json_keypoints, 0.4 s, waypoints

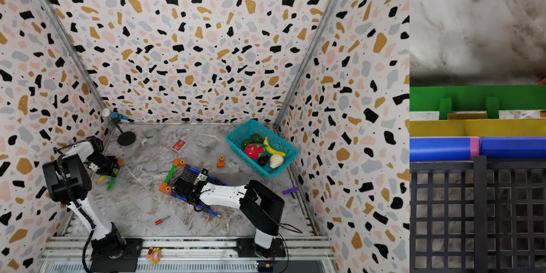R 242 -21 59, 55 2 -84, -34 -91 -25, 10. L 345 415 45, 4 -21 -98, 99 -8 6, 43. Camera -114 -55 889, 64 -1 -76, 0 -100 1
{"right": {"points": [176.0, -23.2, 158.7, 247.1, -7.0, 62.3, 236.9, -34.1, 54.8]}, "left": {"points": [339.9, 440.0, 161.9, 376.1, 412.8, 46.4, 313.6, 417.9, 42.7]}}

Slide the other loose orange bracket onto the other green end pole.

{"right": {"points": [177.4, -23.1, 159.6, 249.4, -0.8, 63.8, 234.5, -40.2, 53.3]}, "left": {"points": [340.1, 440.2, 161.9, 366.6, 413.5, 45.8, 323.1, 417.2, 43.3]}}
